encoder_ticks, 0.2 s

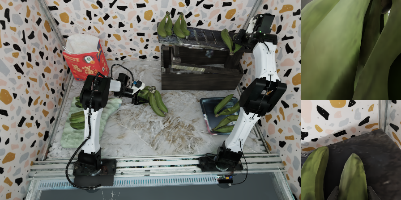R joints -18 117 124 -41 -11 14, 560 -445 319, 84 -7 -54, -27 -91 -30, 35. L joints -14 134 81 -20 76 69, 382 43 48, -16 -96 -22, -99 15 6, 60. Camera -179 46 851, 56 -2 -83, -3 -100 0
1847,3383,3464,1586,1926,2210,35,1891,3578,2975,1820,2918,2831,60

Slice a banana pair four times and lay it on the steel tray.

2003,3374,3466,1544,1970,2278,29,1891,3578,2975,1820,2918,2831,54
